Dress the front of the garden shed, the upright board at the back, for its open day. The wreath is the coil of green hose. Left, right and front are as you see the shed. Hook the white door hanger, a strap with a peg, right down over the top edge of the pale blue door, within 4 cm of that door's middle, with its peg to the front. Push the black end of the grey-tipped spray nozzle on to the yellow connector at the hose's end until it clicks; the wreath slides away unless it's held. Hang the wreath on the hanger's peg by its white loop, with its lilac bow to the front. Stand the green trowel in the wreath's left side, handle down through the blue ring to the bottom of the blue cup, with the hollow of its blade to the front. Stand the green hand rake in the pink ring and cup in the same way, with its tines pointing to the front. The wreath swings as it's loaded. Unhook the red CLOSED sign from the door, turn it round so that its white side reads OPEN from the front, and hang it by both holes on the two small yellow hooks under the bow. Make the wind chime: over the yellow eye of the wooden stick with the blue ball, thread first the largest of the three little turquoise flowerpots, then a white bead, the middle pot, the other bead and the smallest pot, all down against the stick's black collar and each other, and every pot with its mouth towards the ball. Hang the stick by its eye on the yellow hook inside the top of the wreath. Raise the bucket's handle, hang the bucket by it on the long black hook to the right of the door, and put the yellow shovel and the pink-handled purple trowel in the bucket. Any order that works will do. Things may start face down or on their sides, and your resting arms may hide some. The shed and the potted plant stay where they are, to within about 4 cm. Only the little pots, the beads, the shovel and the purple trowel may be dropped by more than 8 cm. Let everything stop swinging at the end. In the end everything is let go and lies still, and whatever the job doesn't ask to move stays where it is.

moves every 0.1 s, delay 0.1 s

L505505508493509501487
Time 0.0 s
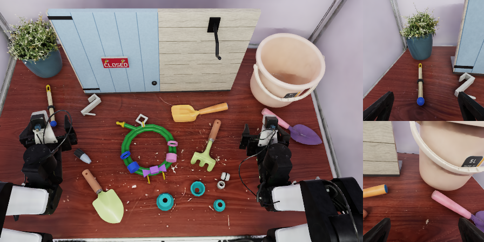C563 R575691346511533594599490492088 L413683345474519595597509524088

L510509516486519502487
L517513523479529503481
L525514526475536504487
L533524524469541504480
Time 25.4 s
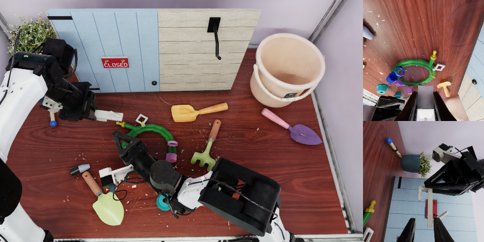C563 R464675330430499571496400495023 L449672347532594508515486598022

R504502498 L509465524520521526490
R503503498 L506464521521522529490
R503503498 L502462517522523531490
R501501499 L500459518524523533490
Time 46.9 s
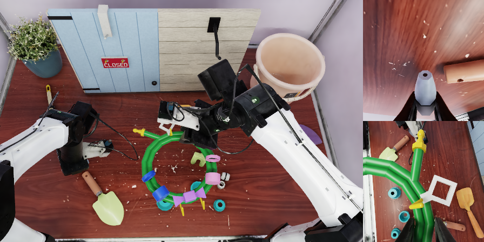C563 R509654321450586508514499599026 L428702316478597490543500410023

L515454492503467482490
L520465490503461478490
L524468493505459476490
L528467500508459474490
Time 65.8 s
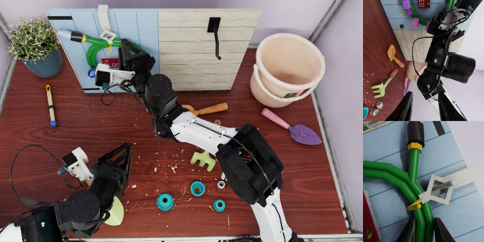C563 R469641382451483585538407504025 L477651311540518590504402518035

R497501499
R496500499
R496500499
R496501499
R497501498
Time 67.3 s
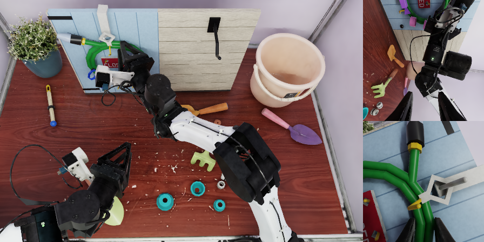C563 R468644382449484585537407505024 L477651311540518590504402518035

hold
R501501500501501501514
R501501500501501501512
R501501500501501501511
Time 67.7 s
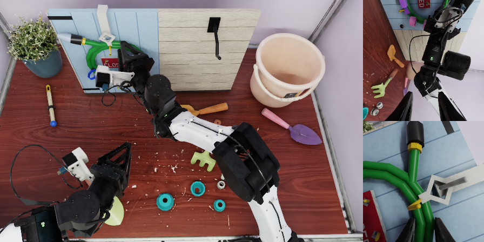C563 R468642382449482584538408503035 L477651311540518590504402518035

R500507501
R499507501
R499507501
R500507501
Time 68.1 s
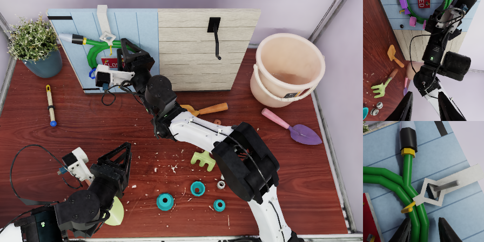C563 R468642382449481584539408503035 L477651311540518590504402518035

R500507501
R506510486
R513512471
R520507464498499498500 L496505522502494501505
R521483462 L491510544504487501505
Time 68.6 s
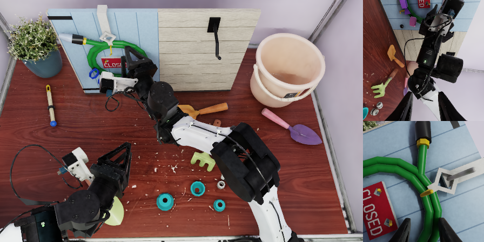C563 R471654378450489586534406508035 L478651311540518590504402518037

R523441471506498504500 L486512566506481500508
R527419479508499506500 L485511575508479499505
R533411488506499505500 L486502578512479496508
R536420493502500502500 L486490580516478494505
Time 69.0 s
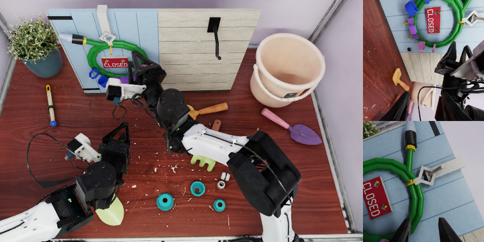C563 R478635371450480584540408502035 L471665334515521597509402520047

R536438500 L488482582518477493508
R531451503496499496500 L486480583519475493505
R517473500496498495500 L483482575518476494508
R507490497495497495500 L480486566515477496505
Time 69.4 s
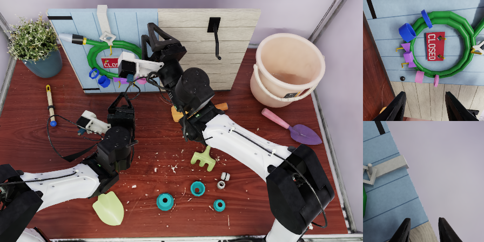C563 R488617373453477585541409499035 L469668358495512599504401512056

R500500495496496496500 L483485540511484497500
R500501494496497497500 L488485520508490498500
R501496494498497498500 L491487506505495499500
R502494494 L494490504503496499500
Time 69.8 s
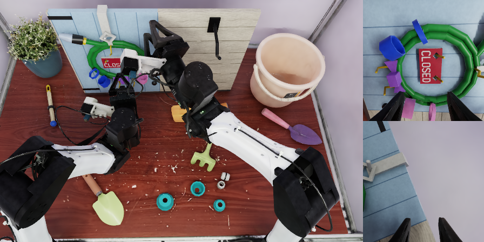C563 R488618374451482585538408503035 L465666370481503598501400503059

R503492494 L495493504502497500500
R504490495 L495494505502497500500
R504493497 L496495504
L497497504
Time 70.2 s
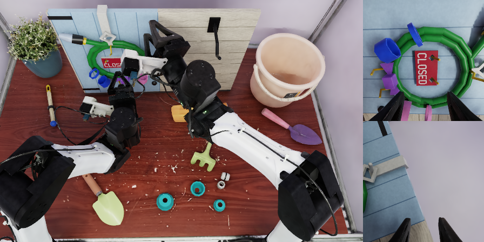C563 R489615372449482584538408503035 L465664371479501598500400501059

R500505501 L499501502
R499506502 L500503501
R499505501 L501503500
R499505501
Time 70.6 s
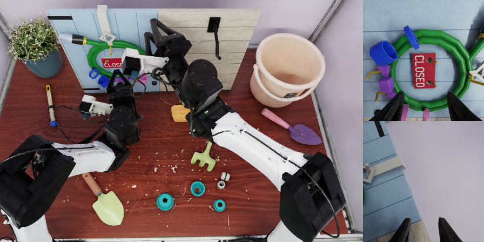C563 R489614372449482584538408503035 L464664371478500598500400500059

R499505501
R499505501
R499505501
R499505501
R499505501
R499504501
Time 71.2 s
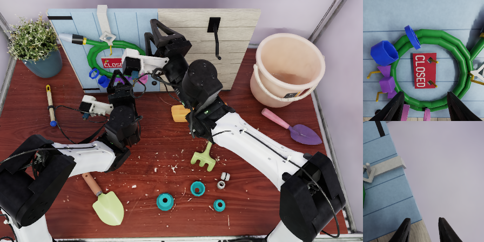C563 R489615372449482584538408504035 L464665371478500598501400501059

R499503501
R499502501
R499502501
R499502501
R499502501
R499502501
R499502501
R499502501
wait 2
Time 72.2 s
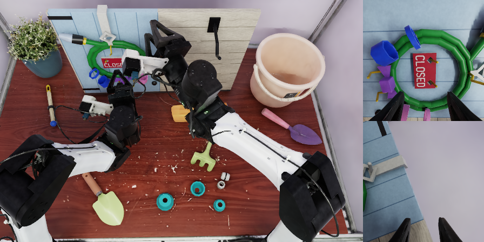C563 R489616372449483584538407504035 L464665371478500598501400501059

hold
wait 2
L497500510
L495500519499500499500
L495500520
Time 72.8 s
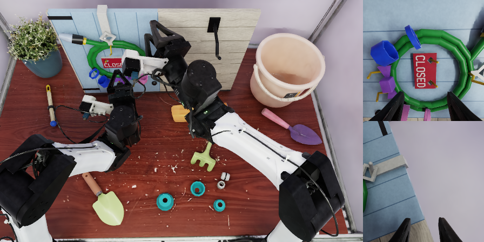C563 R489616372449483584537407504035 L464665373477500597500400500059

L496500520498500500507
L498503517498501500507
L499504514
L498504512
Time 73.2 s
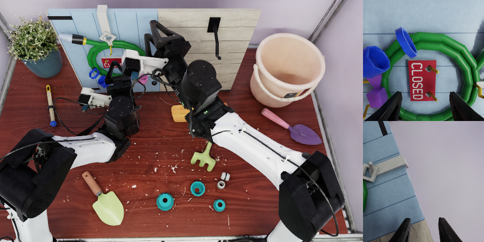C563 R489616372449483584537407504035 L462664378476500597500400500066

L498503511
L500502509
L500502506
L501503503
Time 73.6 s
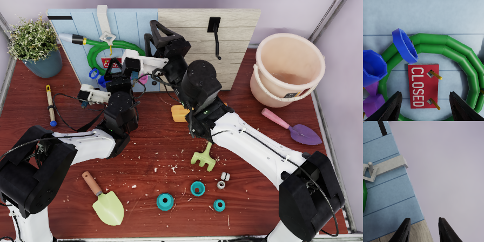C563 R489616372449483584538407504035 L461664380476501597500400501066

L500502503
L500502506
L499502508
L498502510
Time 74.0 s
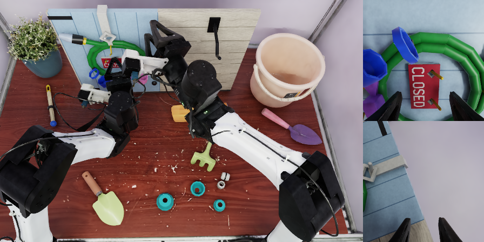C563 R489616372449483584538407504035 L461664381476501597500400501066

L498502508
L499501508
L499501508
L499500506
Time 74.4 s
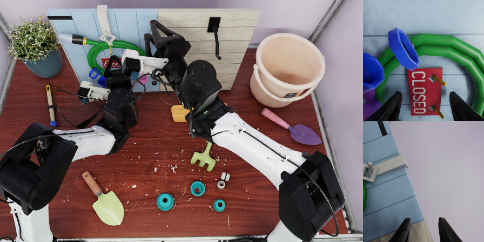C563 R489616372449483584538407504035 L461665383476501597500400501066

L499501504
L500501502
L500501502
L500501502499500500484
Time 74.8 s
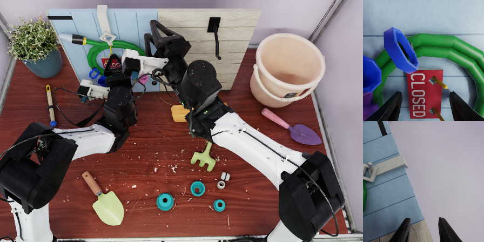C563 R489616372449483584538407504035 L461665384477501597500400501066

L500501502499500500484
L500500501499500500491
hold
hold
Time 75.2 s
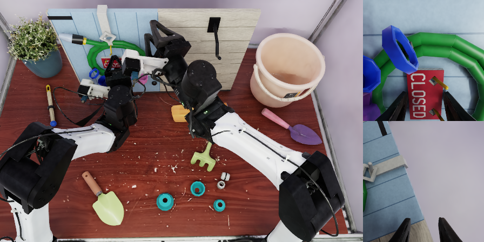C563 R489616372449483584538407504035 L461665385477502597500400502050

hold
L500499500501500500460
L500498500501500500460
L499500500500500500460
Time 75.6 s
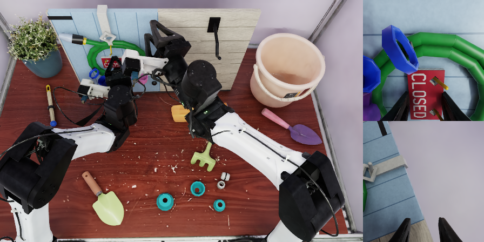C563 R489616372449483584538407504035 L461665385477502597500400502043

L500501500500500500460
L500500500500500500460
L499500500
L500500500
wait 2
R504508495491492500511 L501496492
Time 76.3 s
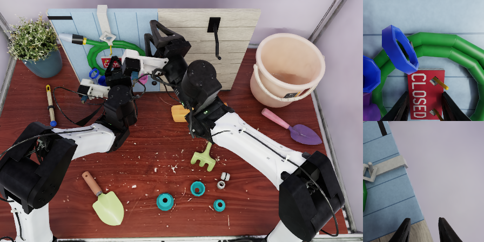C563 R489616372449483584538407504035 L461665385477502597500400502043

R509516490481483500511 L503493484
R513529479472473501516 L503489477
R516534466468466503511 L501484471
R509540452468459506516 L504482460500504502490
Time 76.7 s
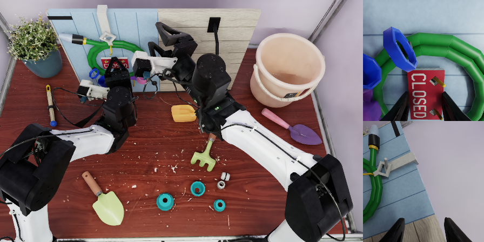C563 R494622371435497576535410527056 L461663381478502598499400502043

R502546443468455508511 L506481452501508503490
R498551438469452510516 L510481452505520507490
R498548435470451513511 L514478458510531508490
R496544436473451516516 L520477462514540510490
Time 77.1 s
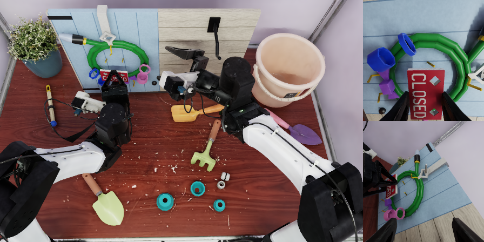C563 R497638358411509544524427564076 L463663367493503600506400504043

R495546439476451517511 L524473464518546511490
R488554448477456514506 L527469463520549512490
R485555455479461512500 L530467459522552512490
R489529466488473508500 L534469454522554513490
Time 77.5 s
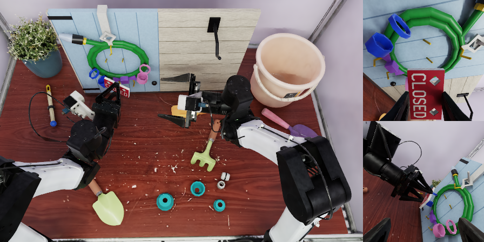C563 R494658346400500503503450587087 L465663360534497594516402491043

R496505475496484505500 L536475449521555514490
R499484481502491503500 L538482446519556514490
R499484488502495502500 L537487443518556514490
R499489492500497501500 L535490446516553513490
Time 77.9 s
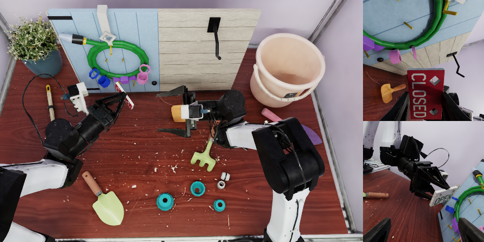C563 R493661341401495490494453588087 L472661349575494566518406471043

R498491494 L534491451514550511490
R498493496 L525494464510536508490
R499494497 L515500475506523505490
R500497499 L506503484503512503490
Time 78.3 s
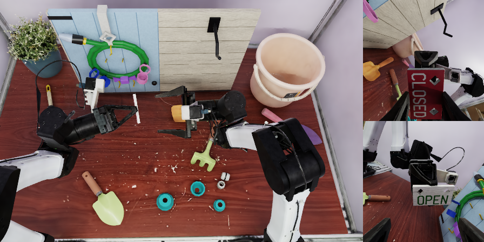C563 R493659339401495488492453588087 L480658339595496531511411456043

L503501492502506502490
R500503501 L501498496503502501490
R500503501 L501497498503501500490
R500503501 L501495499503500500490
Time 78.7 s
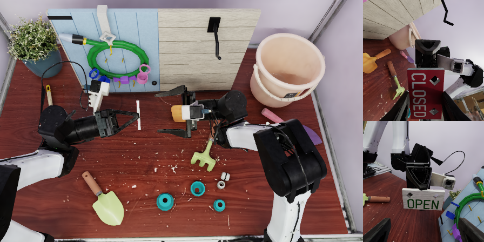C563 R493658339401495488492452588087 L480660337596498527510411456043

R500503501 L501495499
R500502501 L500495500
R500502501 L500495500
L500495500
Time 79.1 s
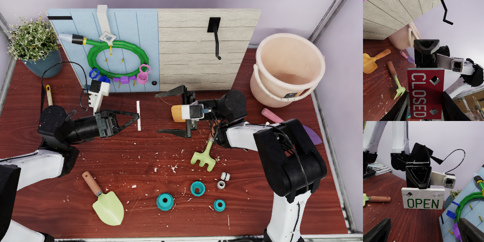C563 R493659339401495488492453588087 L481660337596498527510411455043

L500496500
L500496500
L500496500
L500497500
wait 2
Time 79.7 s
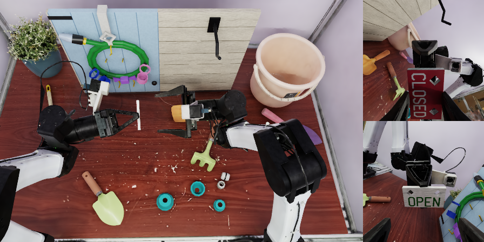C563 R493659339401495488492453588087 L480658337596497527510412454043

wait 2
R491501500
R482501499499501501500
R483500499
R483499501
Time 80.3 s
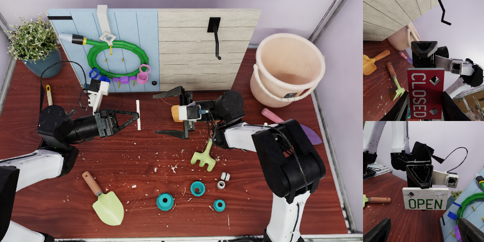C563 R490659338401495488492454588087 L480658337596497527510412454043

R484500504
R485499505
R485500504500502501500
R491501505
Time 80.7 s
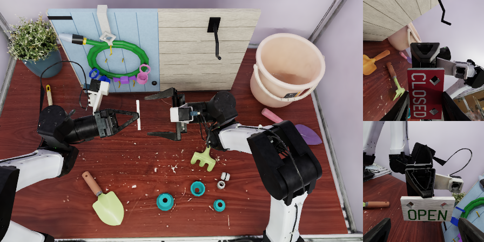C563 R485658337401494488492454588087 L480658337596497527510412454043

R495502506
R497503506
R497503506
R497503505
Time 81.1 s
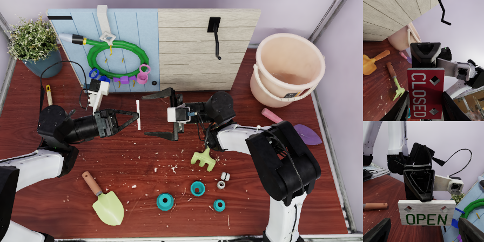C563 R484658337401494489493454588087 L480658337596497527510412454043

R497503505
R494503503
R492503501
R490501499
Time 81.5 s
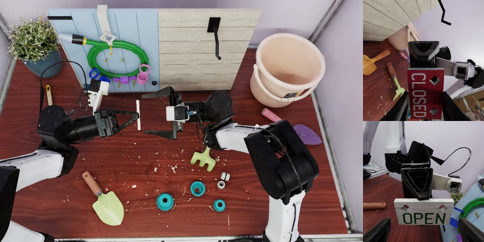C563 R483659338401493490494454589087 L480658337596497527510412454043

R491500500
R492500500
R492500501
R494501501
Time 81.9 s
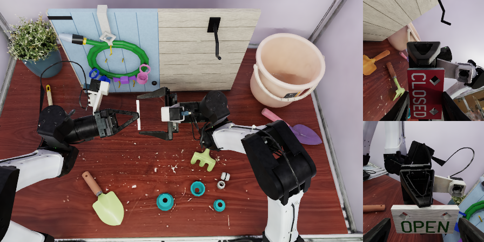C563 R480658337401493490494454588087 L480658337596497527510412454043

R496501501
R498501501
hold
hold
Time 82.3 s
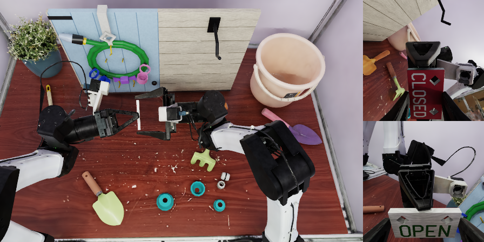C563 R479658338401494490494454589087 L480658337596497527510412454043

R500501500500500500495
R500501500500500500495
hold
hold
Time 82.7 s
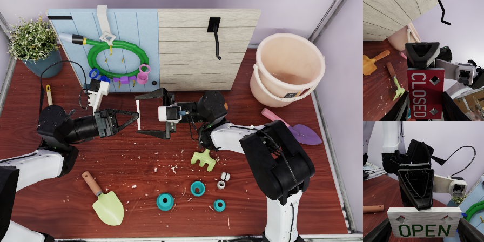C563 R479659338401494490494454589083 L480658337596497527510412454043

hold
hold
R500499499500500500460
R500499499500500500460
R500499500500500500460
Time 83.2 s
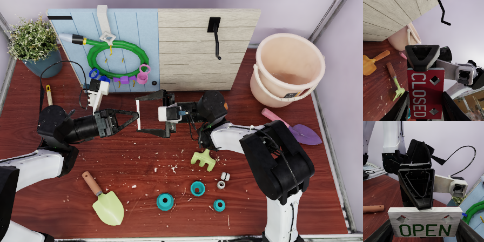C563 R479659338401494490494454589075 L480658337596497527510412454043

R500499500500500500460
R500499500500500500460
hold
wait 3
L500500500500500500516
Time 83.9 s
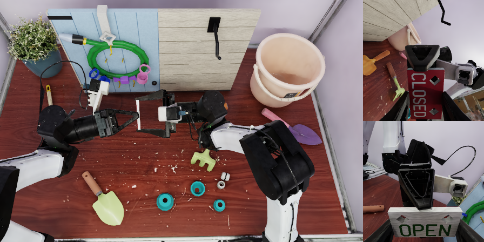C563 R479659338401494490494454589075 L480658337596497527510412454044

L500501500500500500516
L500500499500500500514
L500500500
hold
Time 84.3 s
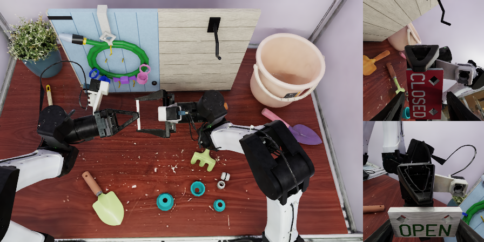C563 R479659338401494490494455589075 L480658337596497527510412454058

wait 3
L486501496
L472502492
L462496493501497501500
L462487494503495502500
R493510503499512502490 L465468497507490504500
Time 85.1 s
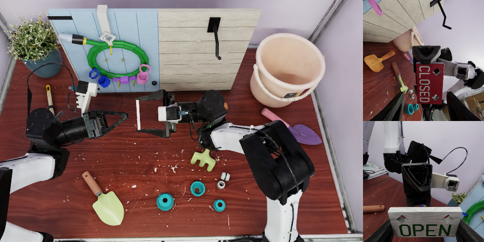C563 R479659338401494490494455589075 L470657337595497532513412453058

R486521506497524503490 L465460501507484507500
R484530509493535502490 L471458496506482510500
R486532514491542502490 L476460494504481513500
R493528526490548502490 L493467484500487513500
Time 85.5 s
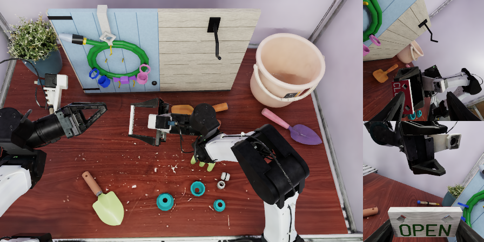C563 R473665336401494509511460591075 L462641335590496544524421444058

R500525533489551502490 L506475475496493512500
R505527538487551502490 L523486464491505506500
R509530540484551502490 L536491455488516501500
R510534542481551502490 L529499452484520496500
